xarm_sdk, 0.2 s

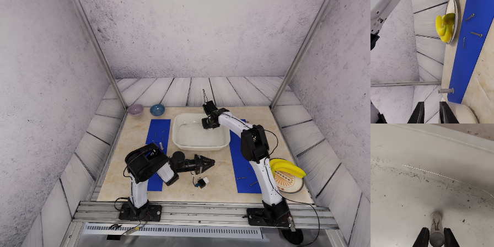R 523 -43 61, 47 12 -88, 26 -97 0, 14. L 216 -44 124, 17 -98 -4, -2 4 -100, 16. Camera -157 50 862, 65 6 -76, 4 -100 -4
right.set_servo_cartesian([523.1, -42.9, 60.7, 180.0, -28.9, 15.0])
right.set_gripper_position(140)
left.set_servo_cartesian([215.9, -44.1, 124.0, -92.5, -0.6, -170.1])
left.set_gripper_position(152)

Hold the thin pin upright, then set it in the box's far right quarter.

right.set_servo_cartesian([523.0, -42.9, 55.0, 179.6, -28.4, 15.1])
right.set_gripper_position(271)
left.set_servo_cartesian([215.9, -44.1, 123.9, -92.5, -0.6, -170.2])
left.set_gripper_position(137)
